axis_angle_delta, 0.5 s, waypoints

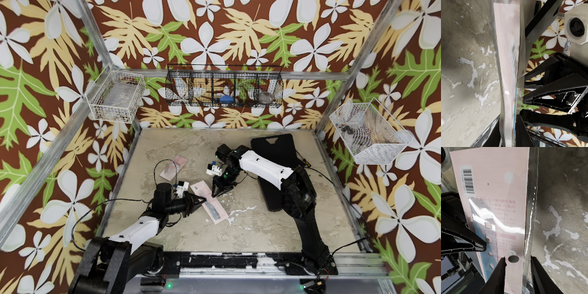R 250 70 106, -38 48 -79, 43 -66 -62, 29. L 220 125 105, 34 -88 -35, 23 -28 93, 13. Camera -103 56 882, 63 0 -78, 1 -100 1

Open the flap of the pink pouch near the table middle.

right position: 0.3 -0.8 0.6; rotation: 0.88 0.47 -0.09 10.3; gripper: 4.4
left position: 0.0 -0.1 0.5; rotation: -0.30 -0.76 -0.58 2.0; gripper: 0.0
